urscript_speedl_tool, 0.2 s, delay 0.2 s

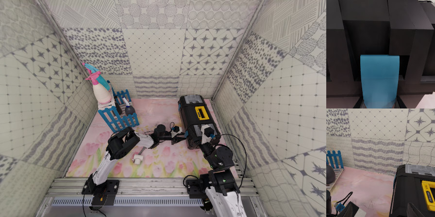R 175 514 283, -34 -1 94, 94 0 34, 60. L 150 712 329, 99 10 4, 4 -2 -100, 33. Camera 802, 0 77 64, 100 0 0

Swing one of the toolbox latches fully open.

speedl(in_tool([0.000, 0.000, 0.000, 0.00, 0.00, 0.00]), a=5) # right
rq_move(92) # right
speedl(in_tool([-0.010, 0.026, -0.101, 0.52, 0.00, -0.04]), a=5) # left
rq_move(255) # left
